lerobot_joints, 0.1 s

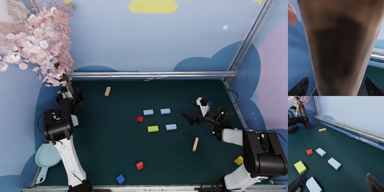R joints -4 91 34 41 -52 -13, 387 -201 149, 65 73 -19, 74 -67 -2, 95. L joints 21 135 68 66 0 0, 560 511 101, 94 35 -1, 35 -94 -1, 96. Camera -112 56 876, 63 -1 -77, -1 -100 0
{"right_j1.pos": -4.3, "right_j2.pos": 91.4, "right_j3.pos": 34.5, "right_j4.pos": 40.8, "right_j5.pos": -51.6, "right_j6.pos": -13.4, "right_grip.pos": 99, "left_j1.pos": 20.7, "left_j2.pos": 134.5, "left_j3.pos": 68.2, "left_j4.pos": 66.0, "left_j5.pos": 0.0, "left_j6.pos": 0.3, "left_grip.pos": 100}

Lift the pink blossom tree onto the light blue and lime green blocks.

{"right_j1.pos": -4.3, "right_j2.pos": 91.4, "right_j3.pos": 34.5, "right_j4.pos": 40.8, "right_j5.pos": -51.6, "right_j6.pos": -13.4, "right_grip.pos": 100, "left_j1.pos": 20.6, "left_j2.pos": 135.3, "left_j3.pos": 69.4, "left_j4.pos": 64.5, "left_j5.pos": 0.0, "left_j6.pos": 0.3, "left_grip.pos": 100}
